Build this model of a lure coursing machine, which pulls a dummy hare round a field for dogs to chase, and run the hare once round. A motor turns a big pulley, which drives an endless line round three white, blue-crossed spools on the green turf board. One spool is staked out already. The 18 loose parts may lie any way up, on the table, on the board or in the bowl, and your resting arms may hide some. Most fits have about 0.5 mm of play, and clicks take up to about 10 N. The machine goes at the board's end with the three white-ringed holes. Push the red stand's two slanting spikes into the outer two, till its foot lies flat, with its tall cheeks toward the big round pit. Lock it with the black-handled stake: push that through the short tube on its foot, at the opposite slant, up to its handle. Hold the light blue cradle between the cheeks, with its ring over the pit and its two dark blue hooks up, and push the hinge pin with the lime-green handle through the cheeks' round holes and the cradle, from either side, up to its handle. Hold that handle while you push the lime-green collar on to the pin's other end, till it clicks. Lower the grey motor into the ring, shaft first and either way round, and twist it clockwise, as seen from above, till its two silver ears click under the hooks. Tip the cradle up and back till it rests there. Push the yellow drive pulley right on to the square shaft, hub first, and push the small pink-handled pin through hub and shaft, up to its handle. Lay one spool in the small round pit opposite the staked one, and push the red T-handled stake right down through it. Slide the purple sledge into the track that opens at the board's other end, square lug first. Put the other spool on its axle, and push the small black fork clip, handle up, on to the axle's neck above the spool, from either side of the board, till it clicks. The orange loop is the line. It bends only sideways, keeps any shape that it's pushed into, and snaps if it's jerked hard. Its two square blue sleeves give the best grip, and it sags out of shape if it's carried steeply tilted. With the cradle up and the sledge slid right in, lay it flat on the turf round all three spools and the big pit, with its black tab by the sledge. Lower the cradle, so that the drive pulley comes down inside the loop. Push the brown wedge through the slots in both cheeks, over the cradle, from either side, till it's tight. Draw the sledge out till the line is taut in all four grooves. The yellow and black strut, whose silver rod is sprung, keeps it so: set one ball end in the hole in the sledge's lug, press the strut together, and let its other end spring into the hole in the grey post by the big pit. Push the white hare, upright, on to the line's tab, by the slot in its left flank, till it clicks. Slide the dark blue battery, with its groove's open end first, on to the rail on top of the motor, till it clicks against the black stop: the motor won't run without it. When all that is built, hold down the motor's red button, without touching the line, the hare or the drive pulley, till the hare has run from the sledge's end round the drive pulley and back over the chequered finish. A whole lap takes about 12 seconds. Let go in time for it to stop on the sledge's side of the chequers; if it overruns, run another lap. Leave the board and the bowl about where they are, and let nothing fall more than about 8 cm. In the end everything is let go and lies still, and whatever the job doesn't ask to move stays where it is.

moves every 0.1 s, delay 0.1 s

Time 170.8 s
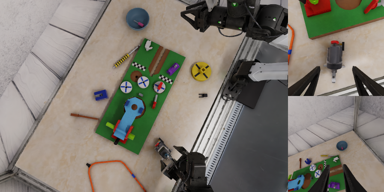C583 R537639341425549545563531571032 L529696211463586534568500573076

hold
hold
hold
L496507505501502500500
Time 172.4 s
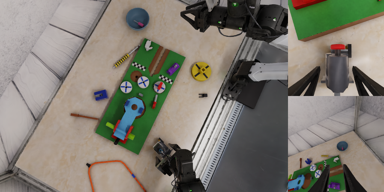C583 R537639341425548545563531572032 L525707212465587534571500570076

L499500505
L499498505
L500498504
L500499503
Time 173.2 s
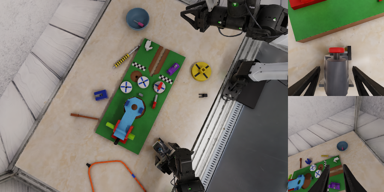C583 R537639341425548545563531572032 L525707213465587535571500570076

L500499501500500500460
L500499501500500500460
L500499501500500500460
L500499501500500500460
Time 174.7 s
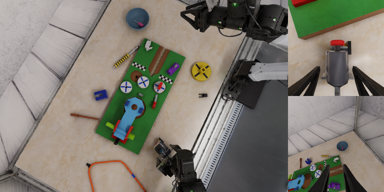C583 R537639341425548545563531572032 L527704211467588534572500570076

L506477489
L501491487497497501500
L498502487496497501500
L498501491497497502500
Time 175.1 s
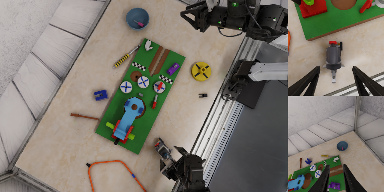C583 R537639341425548545563531572032 L529696211467586538572497569076

L498500495499498502500
L498500496
L498499497
L499500498
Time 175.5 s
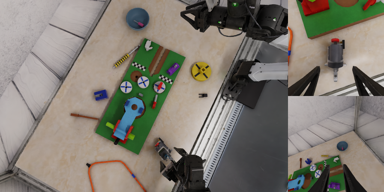C583 R537639341425548545563531572032 L529696209466587536572499570076

hold
hold
hold
R499500498503497498500 L502495500
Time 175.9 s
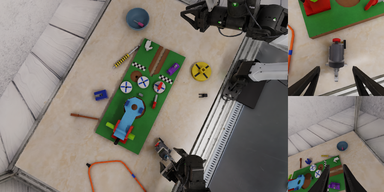C583 R537639341425548545563531572032 L529696209465587535571500571076

R498500497505494497500 L503490500501501500500
R498500496507492496500 L504486501
R498500496505494496500 L502487502
R498500497505495497500 L500494502
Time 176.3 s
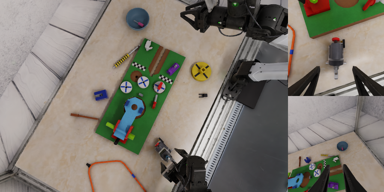C583 R536639340424548544560527575032 L530694209465587536572500570076

R499500497504495497500 L498502500
R498500497504495497500 L497505501
R498500496504495497500 L496508501499500500500
R498500497504495497500 L496510501
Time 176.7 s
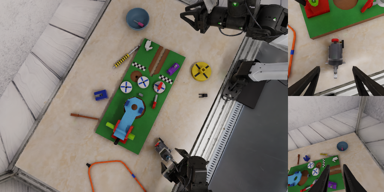C583 R536639340424548543558523578032 L530694209465586536572500570076

R499500497503496498500 L496509501
R499500497502497498500 L498506501
R499500498 L499505501
L499504501
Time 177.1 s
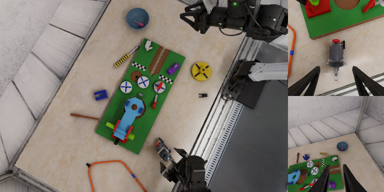C583 R536639339423548542557521580032 L529695209464586536571500570076

L499504500
L499504500
L500504500
L501503501
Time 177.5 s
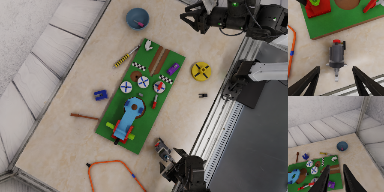C583 R536639339423549542556520580032 L528695209464586536571500570076

L502502501
R499498500
R499498501
R499497501
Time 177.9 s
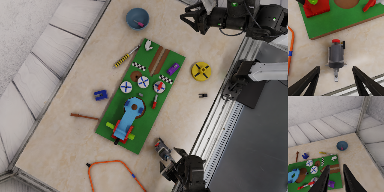C583 R536640339424549541556519581032 L529696209465586536572500570076

R500496501
R500496500
R500497500
hold
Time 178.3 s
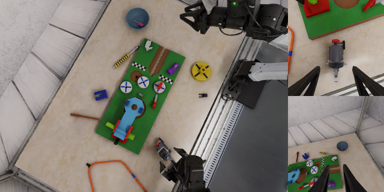C583 R536639339423549541556519581032 L529696209465586536572500570076

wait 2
L496507506501500500500
L493513512502500500500
L493514513
L493512513503500500500
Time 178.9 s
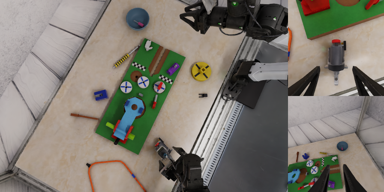C583 R536639339423549541556519581032 L528699210465587535571501570076

L494508512504501501500
L494507510504500501500
L495507508
L495506507
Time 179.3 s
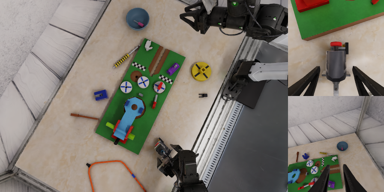C583 R536639339423549541556519581032 L526704212465587534571501570076

L495505506501500500500
L495505505
L496506504
L496505503500500500500
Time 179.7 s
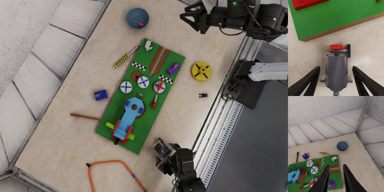C583 R536639339423549541556519581032 L525706212465587534571501571076

L497503503
L498500503
L498499503
L499498503
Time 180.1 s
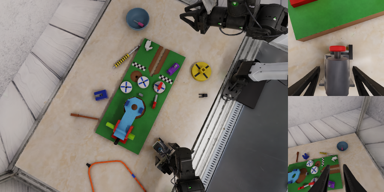C583 R536639339423549541556519581032 L525708213465588533570501571076

L499498502
L499499502
L499499501
hold
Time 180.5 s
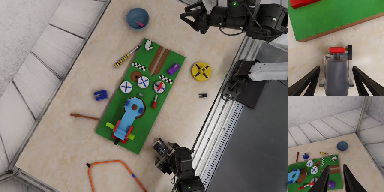C583 R536639339423549541556519581032 L525708213465587534571501571076

hold
L500499501500501500460
L500499501500500500460
L500499501500500500460
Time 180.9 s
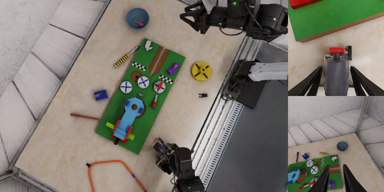C583 R536639339423549541556519581032 L525708213465587534571501571067

L500499501500500500460
L500499501500500500460
hold
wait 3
L500501496498499500514
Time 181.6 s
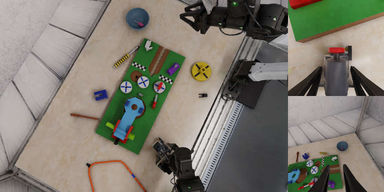C583 R536639339423549541556519581032 L525707213465587534571501571067

L500503491496498500510
L505492487497498500509
L509480484
L511467488501499501500
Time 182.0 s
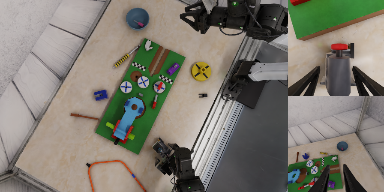C583 R536639339423549541556519581032 L525707211466588532571502571077

L512462491503500501500
L507477489
L503492487497498501500
L500503487495497501500
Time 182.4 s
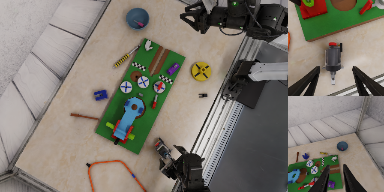C583 R536639339423549541556519581032 L529696212466586538572497569077

L500502491496498501500
L499501494
L499500496
L499499498
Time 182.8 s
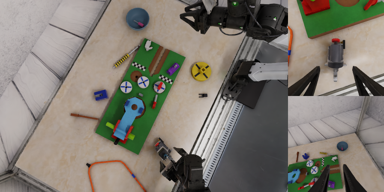C583 R536639339423549541556519581032 L529696209466587535571499570077

hold
hold
hold
hold
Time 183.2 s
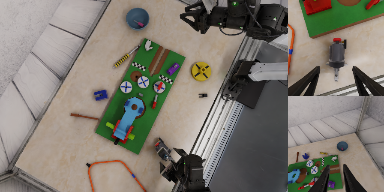C583 R536639339423549541556519581032 L529696209465587534570501571077

hold
R499500499503498499500 L502494501502501500500
R499500498506495498500 L503490502
R499500498507494497500 L504488502502501500500
R499501499506495497500 L503491501
R499502499504497498500 L500499498
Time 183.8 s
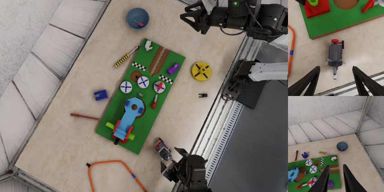C583 R536639339423549541553516583032 L530693210465587536571500570077

R499502499503498499500 L498505497
R499502499 L496509497498499500500
R499502500 L496511498
R499502500 L495514498
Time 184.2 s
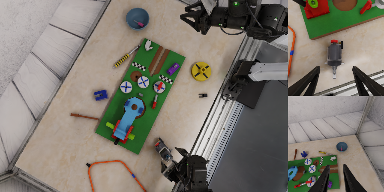C583 R536638339422548541552513584032 L530693210465586536571499570077

R499503501 L496513497
R499503501 L498511497
R500503500 L499508498
R500504500 L499507498
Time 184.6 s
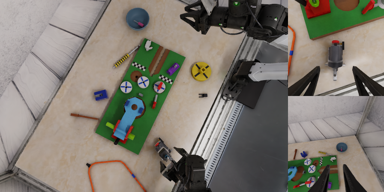C583 R535638339422548541552512585032 L529694210465586536570499571077

R500503500 L499508498
L499508497
L500507498
L501504499
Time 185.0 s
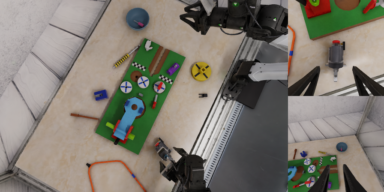C583 R535639339422548541552512585032 L528695210464586536571500571077

L501502500
hold
hold
hold
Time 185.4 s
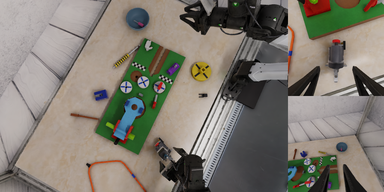C583 R535639339422548541552512585032 L529696209465587536571500570077

hold
hold
L497507507501501500500
L494513512502502500500
L494514513503502501500
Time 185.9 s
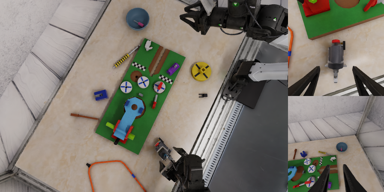C583 R535639339422548541552512585032 L528697210465587536571500570077

L495512513503502501500
L495509512503502501500
L494507511503501500500
L495508509
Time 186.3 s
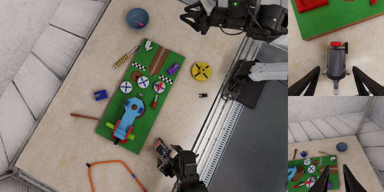C583 R535639339422548541552512585032 L526703212465587534572501570077

L497506507
L498506506
L498506505501501500500
L497507504500500500500
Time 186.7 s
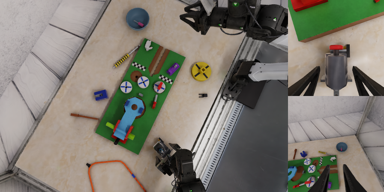C583 R535639339422548541552512585032 L525705212466587535572500569077

L497505503
L498502503
L499500503
L500500503
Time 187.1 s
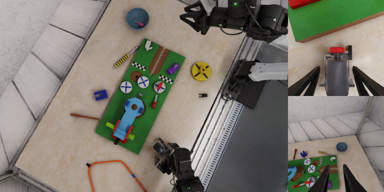C583 R535639339422548541552512585032 L525707213466587534572501570077

hold
hold
L500500500500500500460
L500500500500500500460
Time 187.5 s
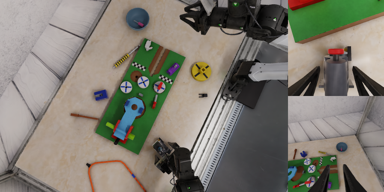C583 R535639339422548541552512585032 L524707213466587535572500570072

L500500500500500500460
L500500500500500500460
L500500500499500500460
hold
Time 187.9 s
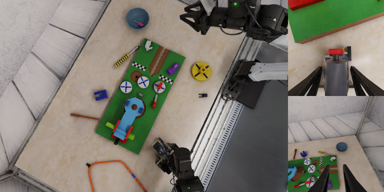C583 R535639339422548541552512585032 L524707213466587535572500570066

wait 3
L501502495497499500514
L501504490495499499511
L505493486495499500509
L509480484497499500500
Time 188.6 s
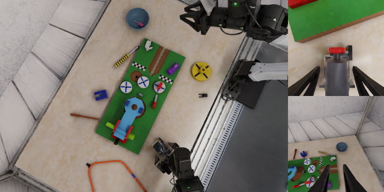C583 R535639339422548541552512585032 L525708212466588533572501570077

L512466489501499501500
L512457494504499501500
L507470495
L501485492499497501500
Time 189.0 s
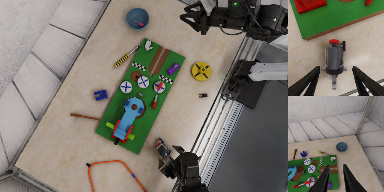C583 R535639339422548541552512585032 L529699211467587537573498568076

L498496491497497501500
L498496494498498502500
L498495497
L498494499
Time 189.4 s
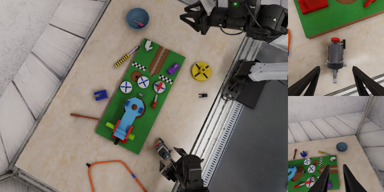C583 R535639339422548541552512585032 L529698209467588535573499569076

L498494500
L499495502
L499497502
hold
